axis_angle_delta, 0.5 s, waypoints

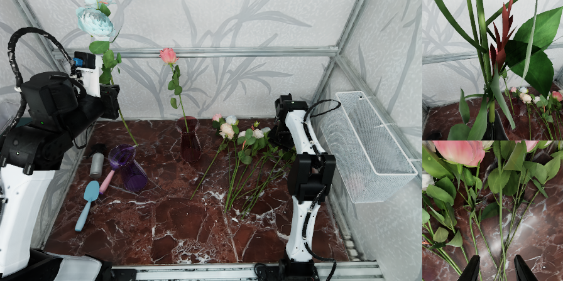R 448 -339 132, 9 -9 -99, -66 -76 1, 39. L 366 194 509, 94 -25 -23, -25 -97 1, 1. Camera -114 -51 882, 63 -1 -78, -2 -100 0

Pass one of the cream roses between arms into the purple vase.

right position: -4.1 1.8 -8.2; rotation: 0.47 0.61 0.64 10.7; gripper: 1.8
left position: 0.6 5.4 -1.3; rotation: 0.03 0.01 1.00 29.1; gripper: 0.0
